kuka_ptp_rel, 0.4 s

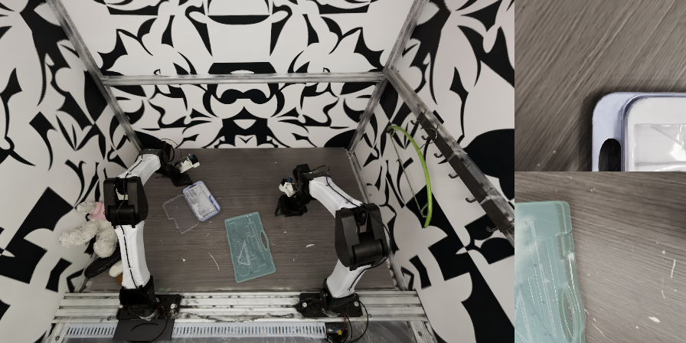R joints 13 99 70 -56 -27 3, 301 -159 98, -2 46 -89, 17 -87 -46, 39. L joints 3 133 109 -52 24 54, 498 254 51, 21 -41 -89, -82 -57 7, 21. Camera -117 -59 889, 62 0 -78, -1 -100 0

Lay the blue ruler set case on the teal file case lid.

R: PTP_REL {A1 -6.06, A2 -2.26, A3 -1.67, A4 -1.74, A5 -4.74, A6 -5.28}
R: GRIP(39.5)
L: GRIP(20.5)
